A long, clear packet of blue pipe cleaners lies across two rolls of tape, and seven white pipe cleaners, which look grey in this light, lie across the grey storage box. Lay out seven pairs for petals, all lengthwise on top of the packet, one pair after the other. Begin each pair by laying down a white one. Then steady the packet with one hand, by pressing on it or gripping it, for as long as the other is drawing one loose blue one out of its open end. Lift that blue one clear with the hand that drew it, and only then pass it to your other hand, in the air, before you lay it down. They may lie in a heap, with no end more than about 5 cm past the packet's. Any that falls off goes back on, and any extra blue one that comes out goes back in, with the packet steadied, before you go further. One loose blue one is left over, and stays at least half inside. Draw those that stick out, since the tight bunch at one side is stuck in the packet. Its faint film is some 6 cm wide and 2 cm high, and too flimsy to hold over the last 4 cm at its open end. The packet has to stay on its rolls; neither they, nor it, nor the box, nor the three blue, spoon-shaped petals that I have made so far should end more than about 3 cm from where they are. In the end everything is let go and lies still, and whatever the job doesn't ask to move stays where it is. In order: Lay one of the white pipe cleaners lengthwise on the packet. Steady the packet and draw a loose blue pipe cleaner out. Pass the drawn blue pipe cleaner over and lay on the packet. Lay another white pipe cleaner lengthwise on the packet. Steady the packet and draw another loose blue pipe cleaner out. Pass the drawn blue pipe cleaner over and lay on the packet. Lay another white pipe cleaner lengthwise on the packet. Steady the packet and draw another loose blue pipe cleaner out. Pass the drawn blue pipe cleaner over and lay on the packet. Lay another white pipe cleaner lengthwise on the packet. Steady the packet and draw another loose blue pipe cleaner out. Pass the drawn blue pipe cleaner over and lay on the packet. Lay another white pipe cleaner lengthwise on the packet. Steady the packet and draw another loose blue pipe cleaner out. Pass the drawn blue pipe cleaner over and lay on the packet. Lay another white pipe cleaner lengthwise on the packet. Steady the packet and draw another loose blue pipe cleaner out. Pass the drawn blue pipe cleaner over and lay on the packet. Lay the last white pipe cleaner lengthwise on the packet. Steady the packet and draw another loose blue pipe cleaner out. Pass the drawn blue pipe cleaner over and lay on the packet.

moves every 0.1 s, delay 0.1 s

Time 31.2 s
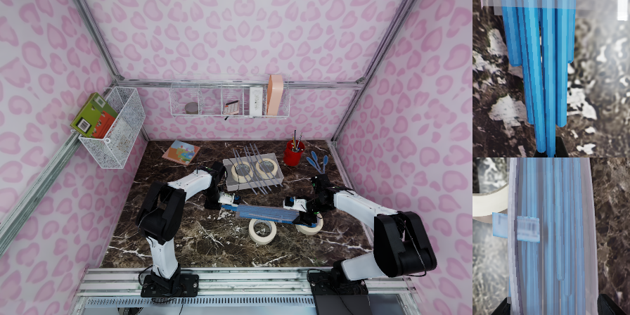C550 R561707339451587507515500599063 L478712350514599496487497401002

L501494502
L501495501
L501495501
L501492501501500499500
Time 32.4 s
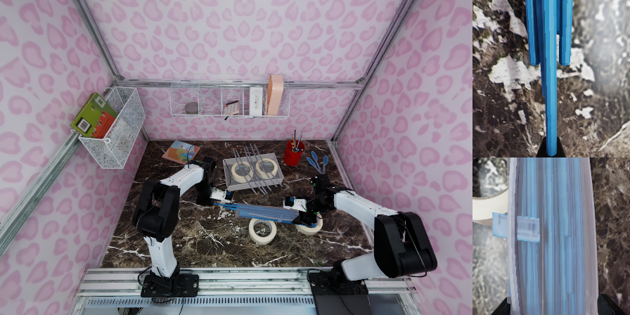C550 R561707339450586508515500599063 L467708353513599489488490401001

R502501500 L457502501487504500500
L456501500487504500500
L455501499487503501500
L454501500488503501500
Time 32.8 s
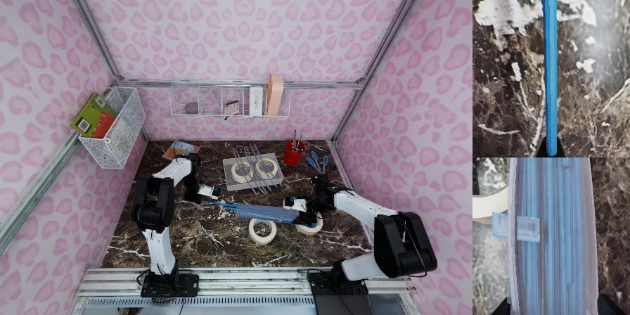C550 R561707339451587508515500599063 L455708355513597481487483402001

L453502501488503501500
L452502501491503501500
L451503502493503501500
L453503499493504500500
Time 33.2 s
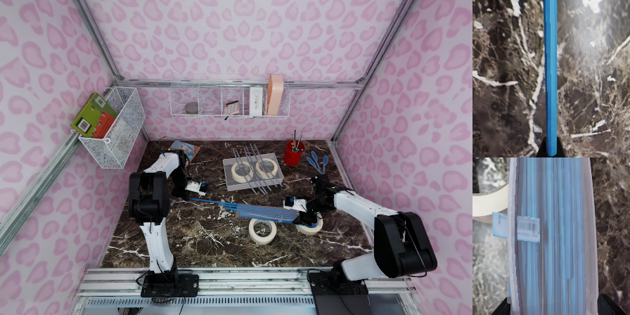C550 R562707339451587508515500599063 L441708358512596476489478403001

L455504498493505499500
L456504497493504499500
L456504496493504499500
L461501496493504498500
